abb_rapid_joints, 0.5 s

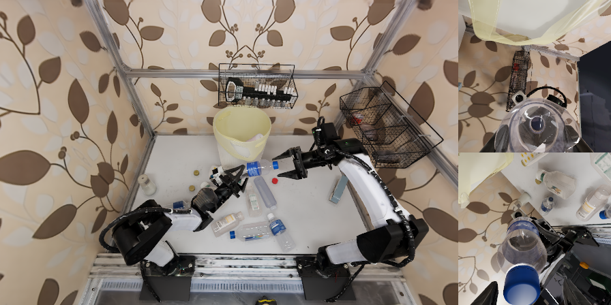R joints 11 84 89 -70 -56 70, 270 -111 316, 8 86 -50, -69 -32 -65, 57. L joints -46 85 26 73 1 -108, 281 9 265, 67 -71 23, 7 37 93, 49. Camera -126 65 883, 63 0 -77, 1 -100 0
T_ROB_R: MoveAbsJ [10.8,84.0,88.9,-70.1,-55.7,70.2], vmax, fine, tool0;
T_ROB_R: g_MoveTo 57.2;
T_ROB_L: MoveAbsJ [-45.9,85.2,25.5,73.2,0.5,-107.6], vmax, fine, tool0;
T_ROB_L: g_MoveTo 49.3;

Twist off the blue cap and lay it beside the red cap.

T_ROB_R: MoveAbsJ [10.4,82.5,87.7,-66.8,-60.3,68.6], vmax, fine, tool0;
T_ROB_R: g_MoveTo 56.2;
T_ROB_L: MoveAbsJ [-45.7,85.8,24.5,76.5,1.9,-108.9], vmax, fine, tool0;
T_ROB_L: g_MoveTo 30.4;
